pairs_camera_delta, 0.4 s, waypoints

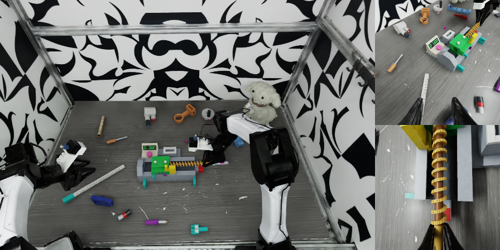R 71 155 907, -48 72 51, -3 -59 80, 10. L -333 141 752, 60 -6 80, 67 57 -47, 34. Camera 861, 0 -64 -77

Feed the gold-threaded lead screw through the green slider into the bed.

R: position x=-7 y=+0 z=+1 rotation rx=-0.2 ry=+0.0 rz=+0.1 grip=-10 | L: position x=+0 y=+0 z=+0 rotation rx=+0.0 ry=+0.1 rz=+0.0 grip=-1
